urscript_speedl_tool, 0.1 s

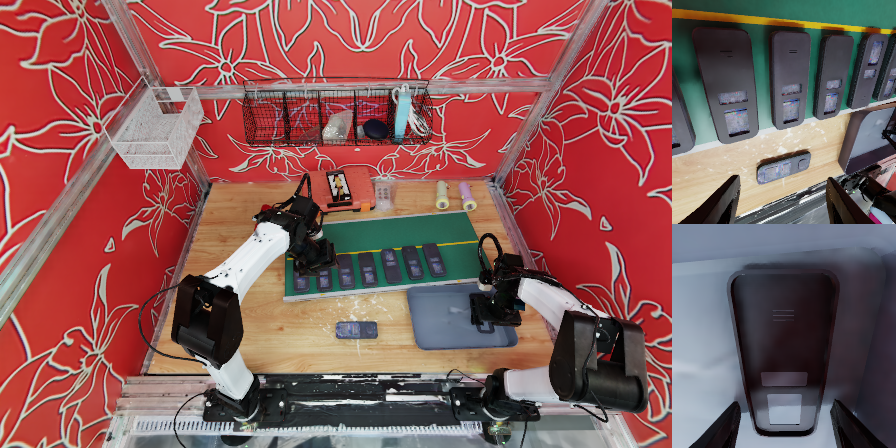R 404 849 300, -1 100 -1, 100 0 -5, 67. L -40 728 404, 44 90 2, 89 -44 8, 61. Camera 864, -2 79 61, 100 2 0

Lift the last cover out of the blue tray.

speedl(in_tool([0.000, 0.000, 0.000, 0.00, 0.00, 0.00]), a=5) # right
rq_move(70) # right
speedl(in_tool([0.000, 0.000, 0.000, 0.00, 0.00, 0.00]), a=5) # left
rq_move(85) # left
